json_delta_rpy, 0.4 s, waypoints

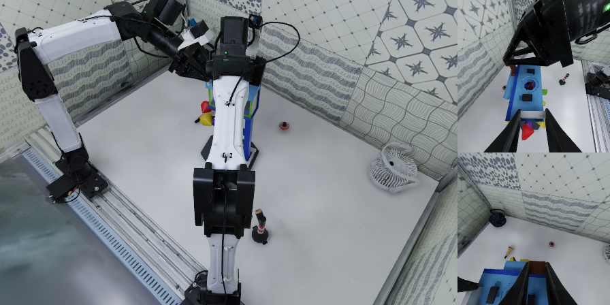R 432 -25 358, 79 29 -54, 32 -94 -4, 21. L 360 60 334, 27 -83 -50, -95 -32 2, 34. Camera -112 -423 856, 46 40 -79, 66 -75 0

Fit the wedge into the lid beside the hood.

{"right": {"position": {"x": 1.4, "y": -0.9, "z": -9.8}, "rotation": {"roll": -2.5, "pitch": 0.2, "yaw": -1.6}, "grip": 0.00}, "left": {"position": {"x": 0.1, "y": 0.0, "z": 0.0}, "grip": 0.00}}
